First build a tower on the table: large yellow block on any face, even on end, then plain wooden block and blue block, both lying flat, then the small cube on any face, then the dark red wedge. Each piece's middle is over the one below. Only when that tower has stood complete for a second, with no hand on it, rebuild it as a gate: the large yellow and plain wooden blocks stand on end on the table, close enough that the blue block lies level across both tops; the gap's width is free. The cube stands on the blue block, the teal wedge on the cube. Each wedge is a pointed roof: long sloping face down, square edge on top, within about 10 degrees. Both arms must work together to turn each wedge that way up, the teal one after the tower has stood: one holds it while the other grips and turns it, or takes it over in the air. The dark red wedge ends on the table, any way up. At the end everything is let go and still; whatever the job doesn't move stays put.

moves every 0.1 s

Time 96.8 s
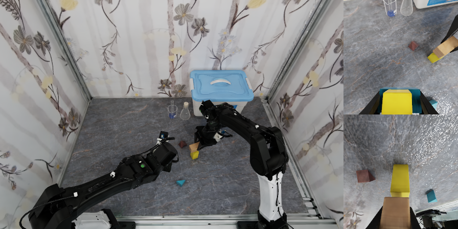C551 R533710365461591489535503406029 L497694350517572567597499476050

R504470494518486493500
R506470492521484492500
R507472493523483492500
R507474496525483492500
R507477498526483492500
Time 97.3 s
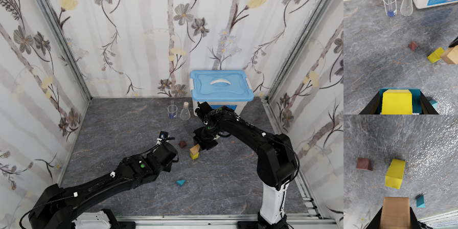C551 R534705360472596500553516417029 L497694350517572567597499476050

R507478499527483492500
R506481500527483492500
R505483501528483493500
R504487503528483493500
R504489505529483493500
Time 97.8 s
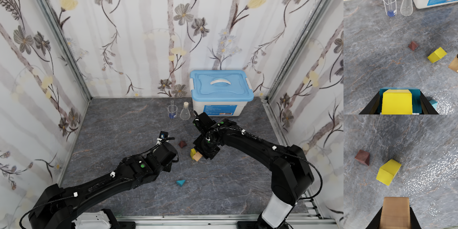C551 R536706354481597518572526436029 L497694350517572567597499476050

R502489508529483493500
R501489510529484494500
R500488512529484495500
R499488513529485495500
R498486514528486496500
